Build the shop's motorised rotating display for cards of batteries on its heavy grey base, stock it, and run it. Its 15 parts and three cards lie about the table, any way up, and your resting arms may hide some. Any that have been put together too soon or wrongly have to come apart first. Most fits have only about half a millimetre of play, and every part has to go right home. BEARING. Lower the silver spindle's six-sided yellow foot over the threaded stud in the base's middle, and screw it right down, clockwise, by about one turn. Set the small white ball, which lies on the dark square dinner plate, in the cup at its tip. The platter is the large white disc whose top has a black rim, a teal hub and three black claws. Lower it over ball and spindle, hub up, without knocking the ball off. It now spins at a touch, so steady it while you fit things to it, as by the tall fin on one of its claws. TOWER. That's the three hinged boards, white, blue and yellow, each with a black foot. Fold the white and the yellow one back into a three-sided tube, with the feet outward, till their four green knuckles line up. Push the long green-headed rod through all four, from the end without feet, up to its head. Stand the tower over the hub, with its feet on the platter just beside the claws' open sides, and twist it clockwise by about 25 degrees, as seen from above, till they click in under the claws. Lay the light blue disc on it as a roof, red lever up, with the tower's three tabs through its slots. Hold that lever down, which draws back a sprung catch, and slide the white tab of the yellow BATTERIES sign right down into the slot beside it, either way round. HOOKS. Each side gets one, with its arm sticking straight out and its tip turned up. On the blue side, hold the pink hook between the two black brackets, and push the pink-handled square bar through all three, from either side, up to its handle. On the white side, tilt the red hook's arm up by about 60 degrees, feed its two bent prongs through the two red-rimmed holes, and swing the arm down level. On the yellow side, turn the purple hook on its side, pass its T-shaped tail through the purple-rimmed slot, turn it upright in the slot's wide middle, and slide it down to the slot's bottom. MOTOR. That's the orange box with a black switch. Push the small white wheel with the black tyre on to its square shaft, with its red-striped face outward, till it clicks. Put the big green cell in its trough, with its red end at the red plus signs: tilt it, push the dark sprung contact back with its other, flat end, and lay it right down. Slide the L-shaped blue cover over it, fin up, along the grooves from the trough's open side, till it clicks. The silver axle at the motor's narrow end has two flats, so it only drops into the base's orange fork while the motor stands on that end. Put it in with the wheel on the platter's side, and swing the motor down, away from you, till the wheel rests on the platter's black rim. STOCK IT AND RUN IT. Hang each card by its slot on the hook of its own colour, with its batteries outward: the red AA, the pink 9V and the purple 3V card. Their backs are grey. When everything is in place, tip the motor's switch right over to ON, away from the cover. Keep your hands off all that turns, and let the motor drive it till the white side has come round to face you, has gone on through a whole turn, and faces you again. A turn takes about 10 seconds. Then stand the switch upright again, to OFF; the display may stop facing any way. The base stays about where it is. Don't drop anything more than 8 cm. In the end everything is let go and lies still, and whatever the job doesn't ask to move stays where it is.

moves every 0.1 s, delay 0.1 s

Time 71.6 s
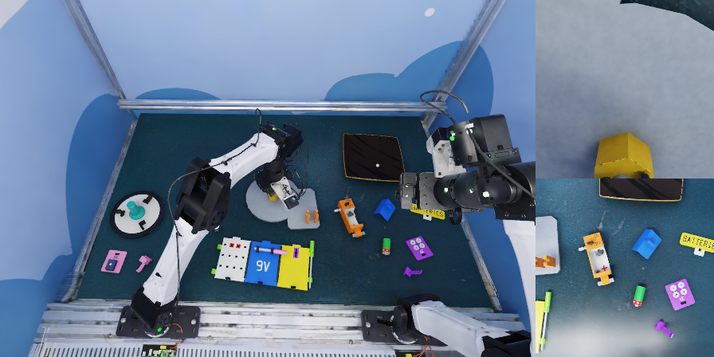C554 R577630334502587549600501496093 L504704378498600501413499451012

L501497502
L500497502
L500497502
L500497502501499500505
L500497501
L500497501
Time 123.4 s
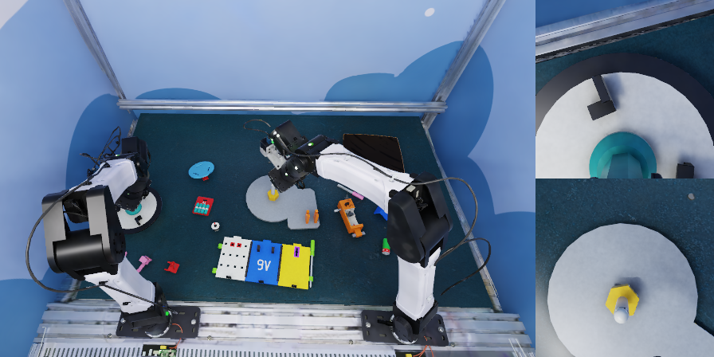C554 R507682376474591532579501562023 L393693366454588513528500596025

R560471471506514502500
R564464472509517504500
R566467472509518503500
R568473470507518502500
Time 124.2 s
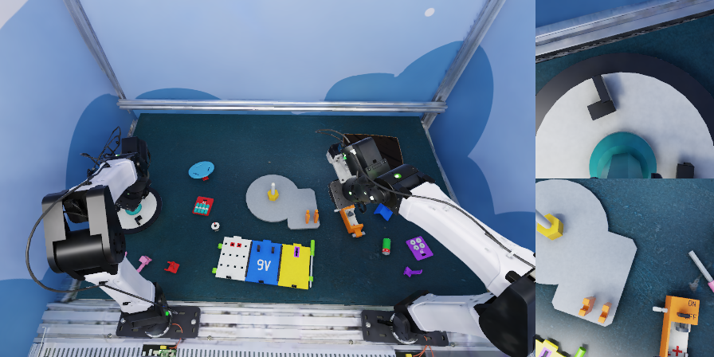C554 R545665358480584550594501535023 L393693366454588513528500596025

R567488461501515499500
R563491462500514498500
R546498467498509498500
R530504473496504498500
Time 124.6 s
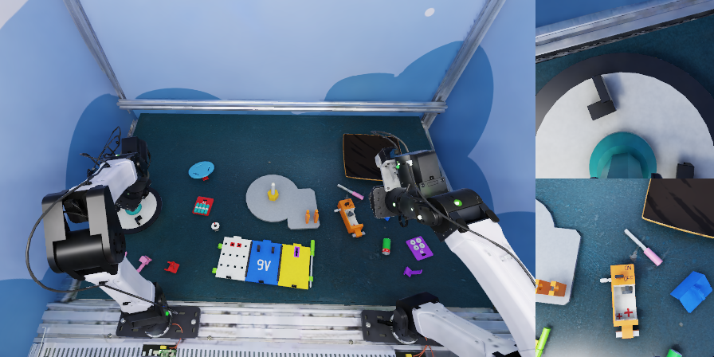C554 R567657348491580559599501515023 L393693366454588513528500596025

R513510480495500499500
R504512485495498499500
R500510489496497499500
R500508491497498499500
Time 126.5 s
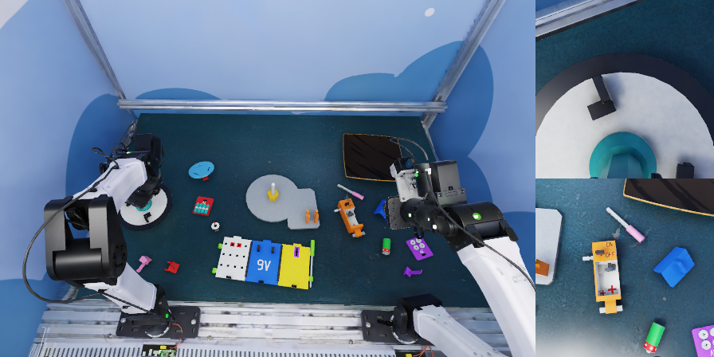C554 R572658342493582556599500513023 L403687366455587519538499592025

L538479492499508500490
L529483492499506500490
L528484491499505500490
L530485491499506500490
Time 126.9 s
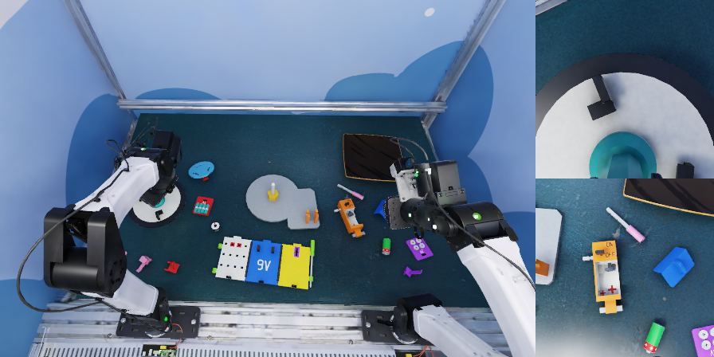C554 R572658342493582556599500513023 L414681366458587524548499588025

L537483491499508500490
L530486492499506500490
L529488492499505500490
L531490491499506501490
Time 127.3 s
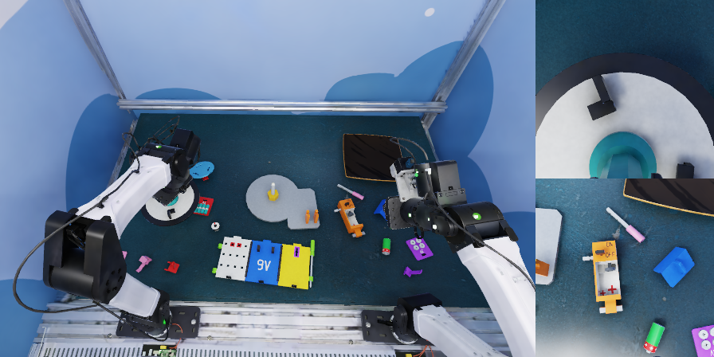C554 R572658342493582556599500513023 L426677365460587528556499583025

L537490491499508501490
L530492492499506500490
L528494492498505500490
L531496492498506501490
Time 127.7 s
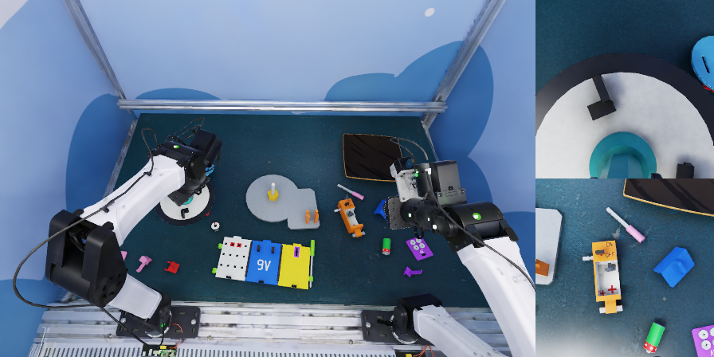C554 R572658342493582556599500513023 L438673364464587533564498577025

L538496492497508501490
L531500493497507501490
L529501493497506502490
L531501492497506502490
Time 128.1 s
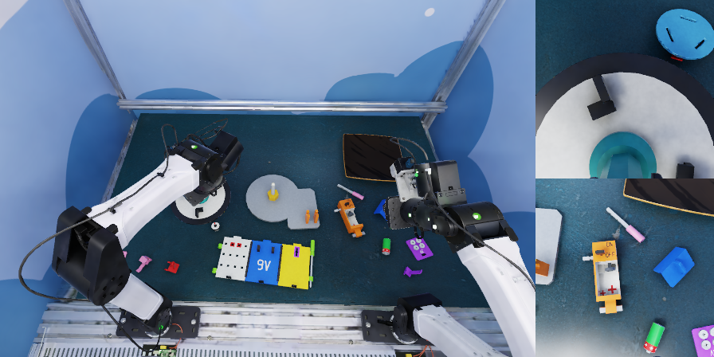C554 R572658342493582556599500513023 L449670363468587538571496570025

L538499493497508502490
L530501493497507502490
L528501493497506502490
L530502492496507503490
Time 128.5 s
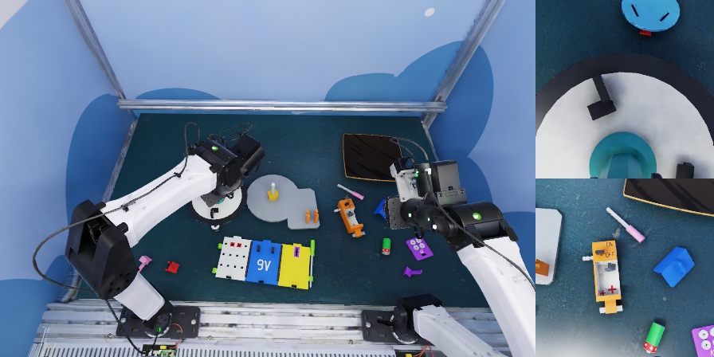C554 R572658342493582556599500513023 L461669361472587541578496563025

L538501493497509503490
L530503493497507503490
L528506493497507503490
L529507493497507503490
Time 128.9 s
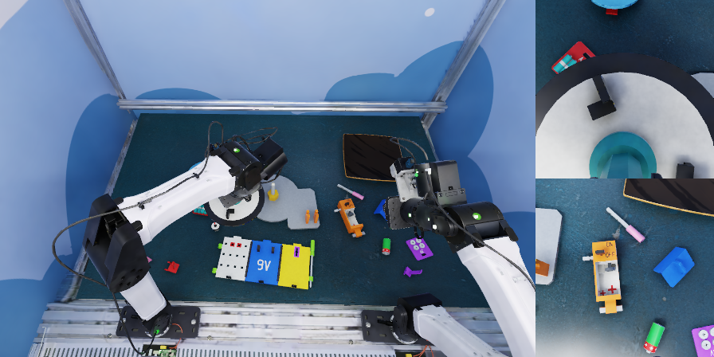C554 R572658342493582556599500513023 L473667360476587543584496554025

L537508494497509503490
L530508494497507503490
L529511494497507503490
L530513494497508503490
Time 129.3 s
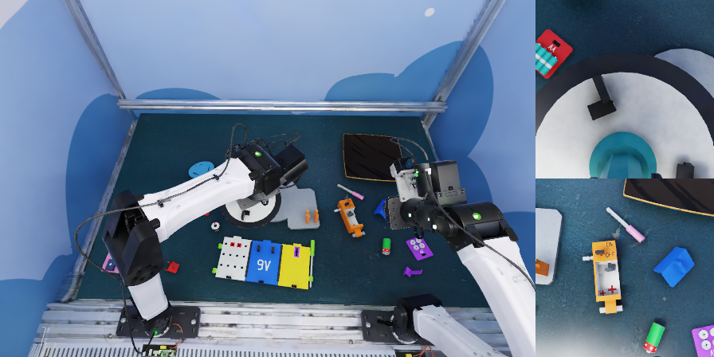C554 R572658342493582556599500513023 L485668359480587545589496546025

L536515494498509503490
L531514494498508503490
L527513495498508502490
L523511498498507502490
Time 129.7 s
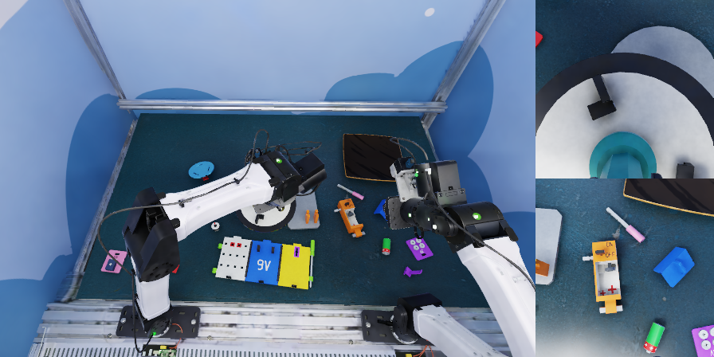C554 R572658342493582556599500513023 L495670357483587546592498539025

L523511498499507502490
L523512497498507502490
L518512496498506503490
L515511498498505502490
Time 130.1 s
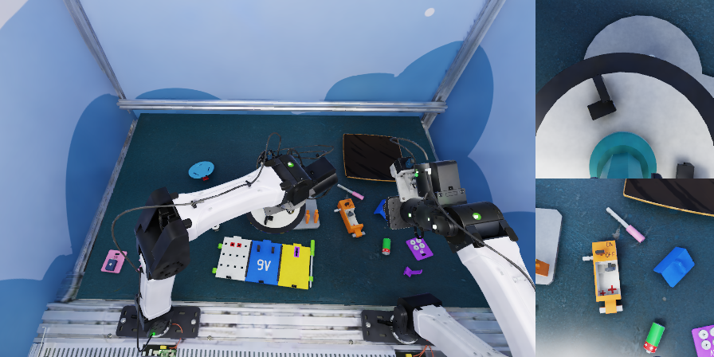C554 R572658342493582556599500513023 L502672357485587547594497534025

L510509498498504502490
L509509498498504502490
L510510497498504502490
L511511497498504502490
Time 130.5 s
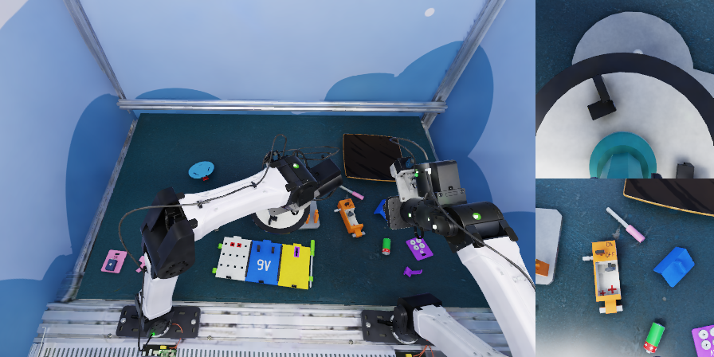C554 R572658342493582556599500513023 L505672357487587548595497531025

L512511497498504502490
L510510497498504502490
L507509498498503502490
L505509497498502502490
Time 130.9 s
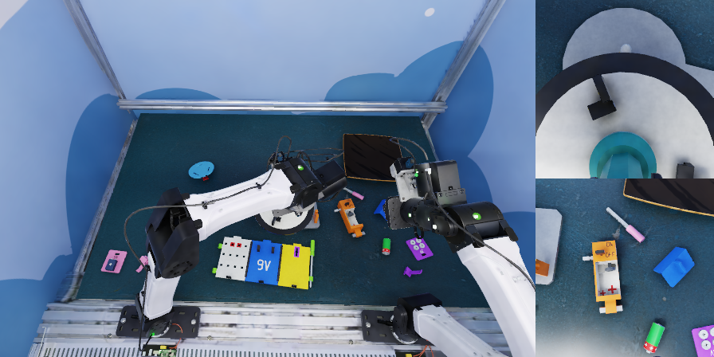C554 R572658342493582556599500513023 L507673356488587548596497529025

L504509498498502502490
L503509497498502502490
L503509497498502502490
L503509497498502502490
L502508498498501502490
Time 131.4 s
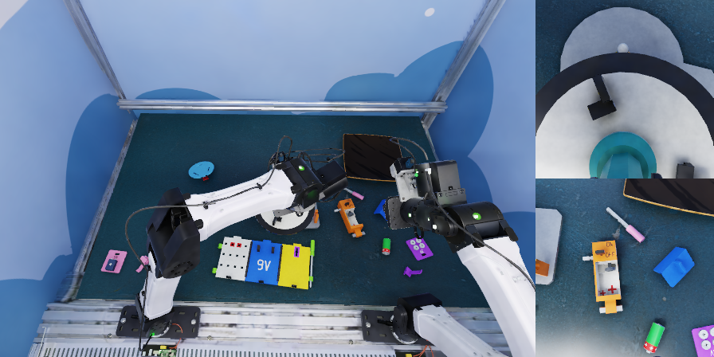C554 R572658342493582556599500513023 L508673356488587548596498528025

L501506498
L500503499
hold
hold
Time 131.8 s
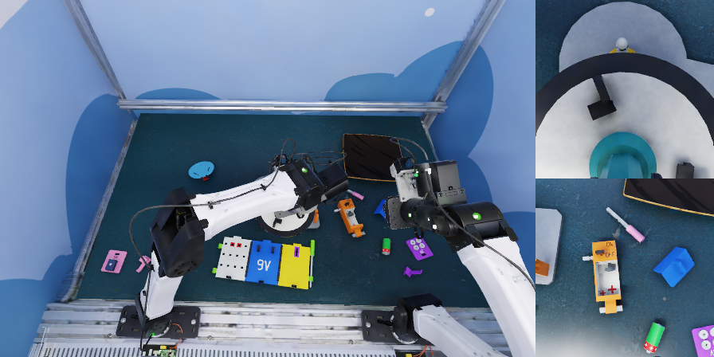C554 R572658342493582556599500513023 L508675356487587548596500528025

hold
L498500503
L495500508
L492500519
L489500528
L486500538
L486501542
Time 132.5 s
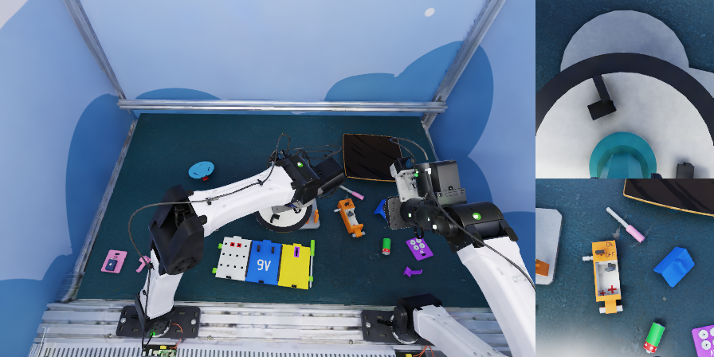C554 R572658342493582556599500513023 L506675361486587547596500528025

L488502542499501499490
L490502541
L492501535499502498490
L494501528
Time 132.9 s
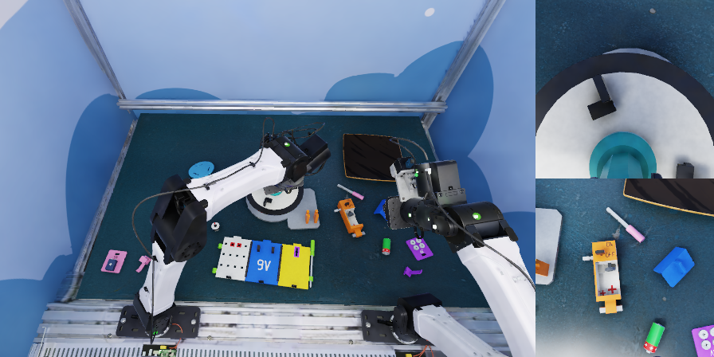C554 R572658342493582556599500513023 L501676374485588546596501529025

L497501517
L501501510
L502506505
L502509505
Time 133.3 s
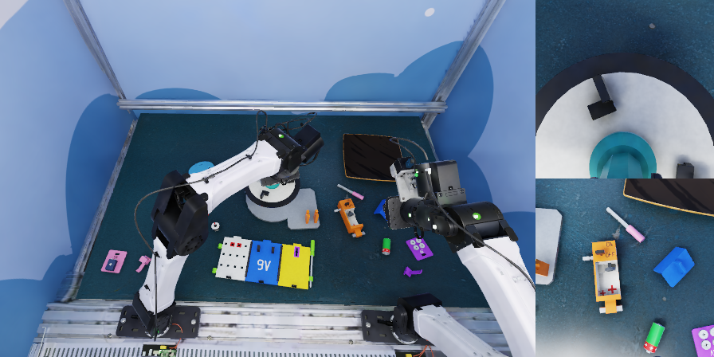C554 R572658342493582556599500513023 L500676379486588545596501527025

L501514504
L500520503
L499523502
L500521503
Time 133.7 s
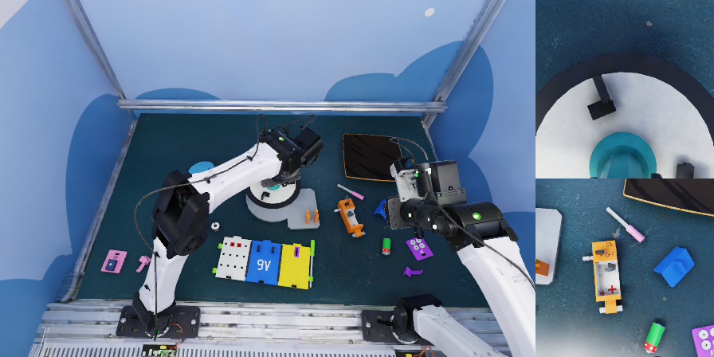C554 R572658342493582556599500513023 L500679379487588546596501527025

L500520503
L499521501
L499522499
L499522500
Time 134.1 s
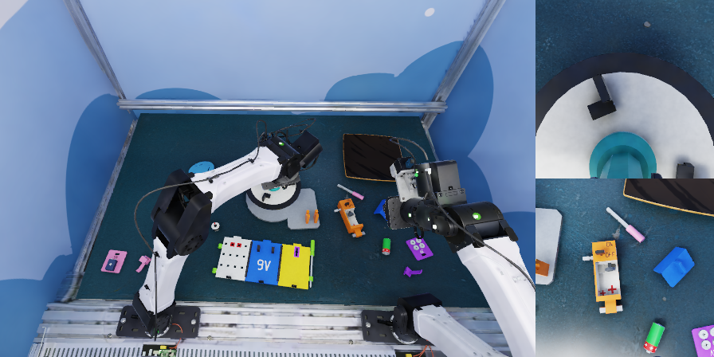C554 R572658342493582556599500513023 L501682380488587548596499527025

L498523499
L498523499
L498521498
L498520498
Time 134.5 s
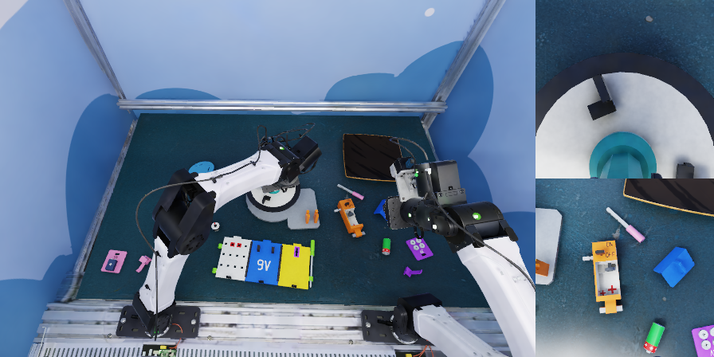C554 R572658342493582556599500513023 L501686380487587548596499527025

L498518498
L498518498
L498518498
L498516498
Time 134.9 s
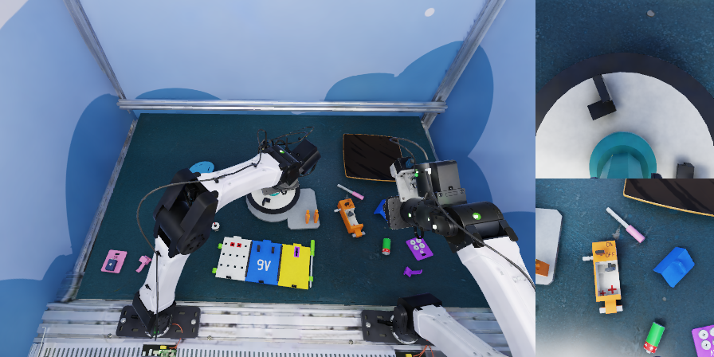C554 R572658342493582556599500513023 L501689380487587547596499527025

L497514498
L497513498
L497512498
L498511498
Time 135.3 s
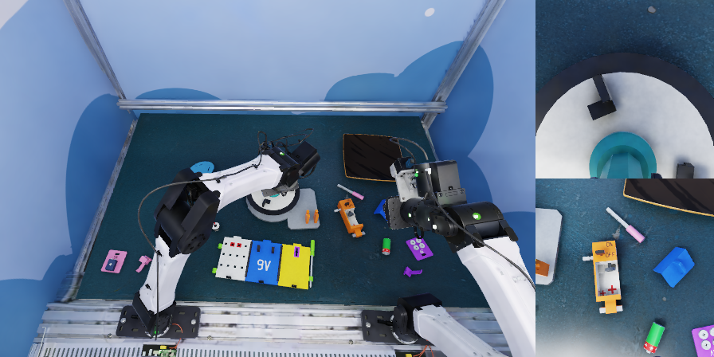C554 R572658342493582556599500513023 L501691380488587547596499527025

L497510498
L497510498
L497509498
L498509498
L498508498
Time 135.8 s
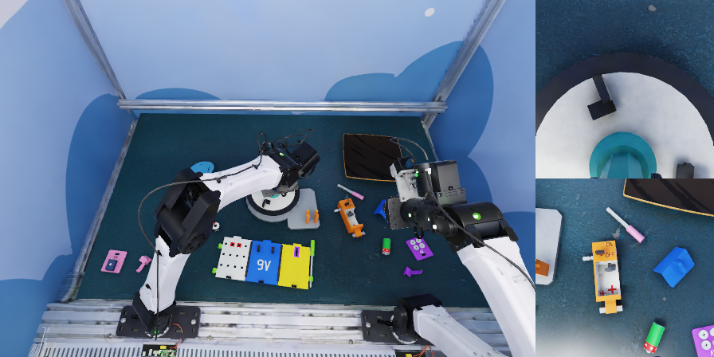C554 R572658342493582556599500513023 L501692380488587547596499527025

L499506497
L499505497
L499504497
L499504497
L499504497
L499504498
L499504498
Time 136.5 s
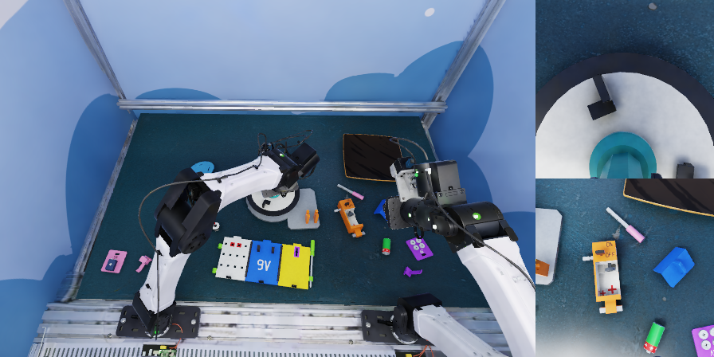C554 R572658342493582556599500513023 L501693381488587547596499527025

L499503498
L499502499
L499501499
hold
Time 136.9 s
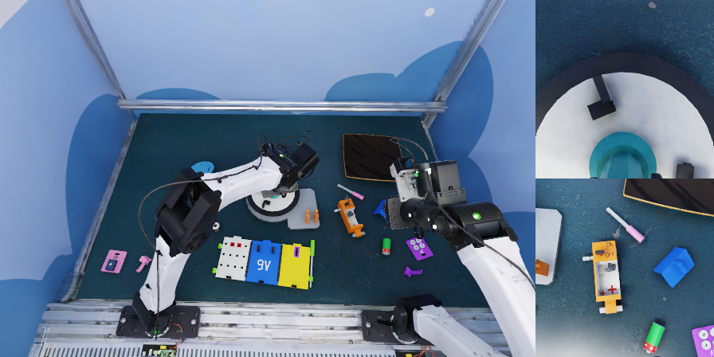C554 R572658342493582556599500513023 L501693381488587547596499527025

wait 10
L499501499499500501514
L499501499499500501508
L500500499500500501505
L501493506504500500500
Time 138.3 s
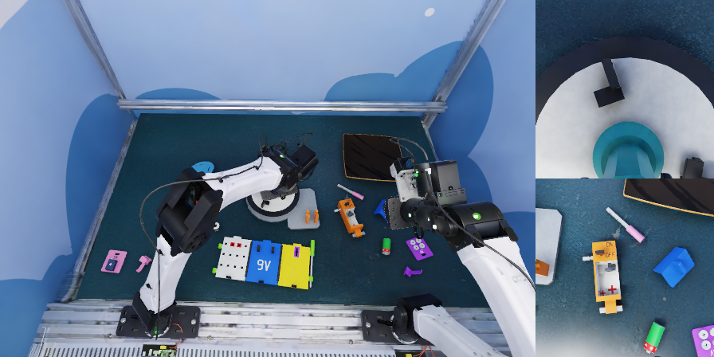C554 R572658342493582556599500513023 L500696378488590542596501527034

L501490508505500500500
L501490508505500500500
L501490507505500500500
L501491507505500500509
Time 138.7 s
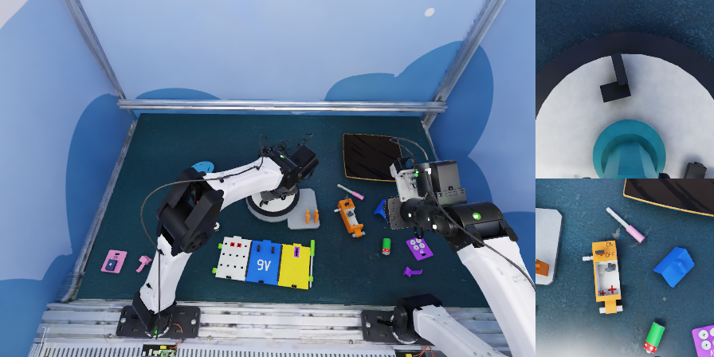C554 R572658342493582556599500513023 L500696378488590542596501527033

L501491507505500500509
L502492505504500499505
L503493503
L503494502
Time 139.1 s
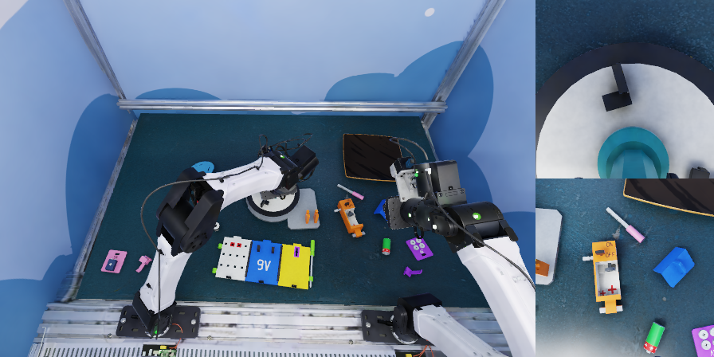C554 R572658342493582556599500513023 L500695379486588544596502528041

L503495501
L504494499
L505494498500502499500
L505487494
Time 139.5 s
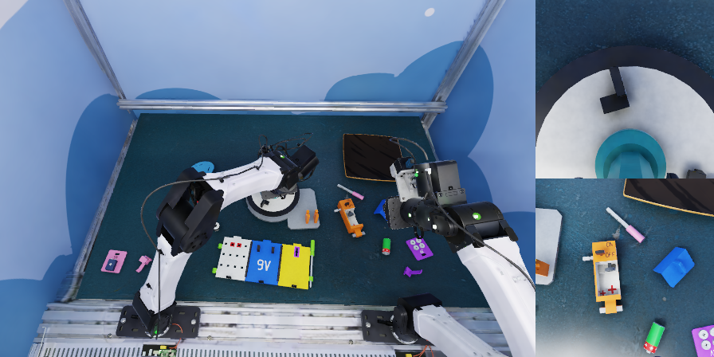C554 R572658342493582556599500513023 L500695380486588545596501528041

L505481491
L506472486
L506467481
L504472482
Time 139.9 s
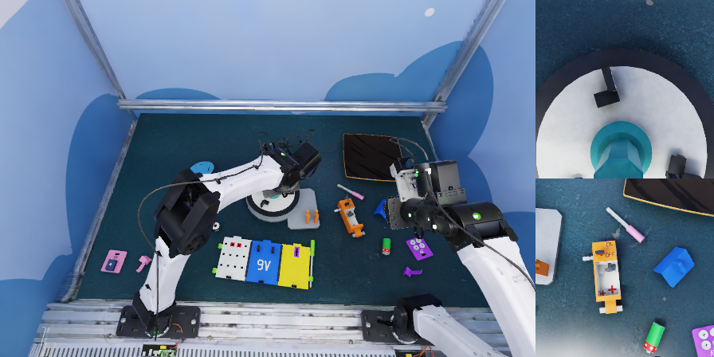C554 R572658342493582556599500513023 L502689379489588547597499526041

L500480483
L496492488498498502500
L495499491498498502500
L496500493
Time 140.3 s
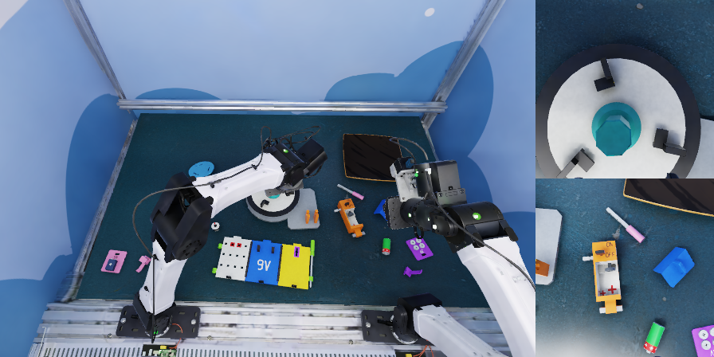C554 R572658342493582556599500513023 L503683376489587547597498525041

L498500494
L498500494
L498500495
L499500495
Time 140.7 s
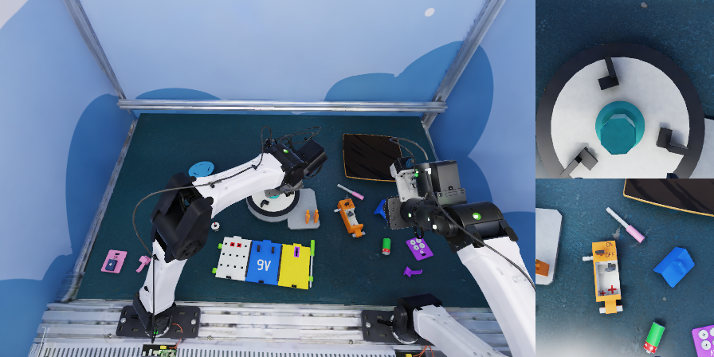C554 R572658342493582556599500513023 L503683375488588547596499526041

L499500497
L499500498
hold
hold
